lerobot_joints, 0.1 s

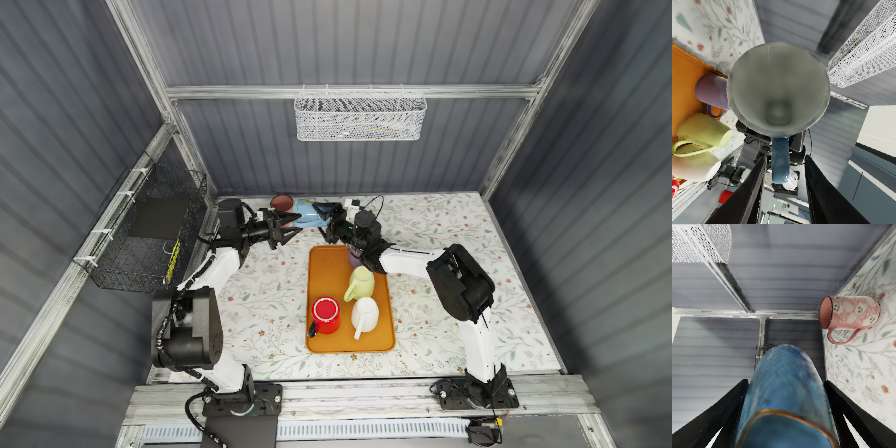R joints 38 122 79 43 -12 89, 460 109 227, 63 78 -2, -1 -2 -100, 74. L joints 2 91 60 9 66 -88, 403 164 258, 40 -90 -17, 38 -1 93, 36. Camera -124 61 901, 63 -1 -78, -2 -100 -1
{"right_j1.pos": 38.5, "right_j2.pos": 122.2, "right_j3.pos": 78.7, "right_j4.pos": 42.9, "right_j5.pos": -12.2, "right_j6.pos": 88.7, "right_grip.pos": 82, "left_j1.pos": 1.9, "left_j2.pos": 91.5, "left_j3.pos": 59.6, "left_j4.pos": 8.7, "left_j5.pos": 65.9, "left_j6.pos": -88.3, "left_grip.pos": 40}

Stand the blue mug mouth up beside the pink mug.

{"right_j1.pos": 38.5, "right_j2.pos": 122.2, "right_j3.pos": 78.7, "right_j4.pos": 42.8, "right_j5.pos": -12.2, "right_j6.pos": 88.7, "right_grip.pos": 36, "left_j1.pos": 1.6, "left_j2.pos": 92.8, "left_j3.pos": 59.8, "left_j4.pos": 10.2, "left_j5.pos": 65.4, "left_j6.pos": -89.6, "left_grip.pos": 39}
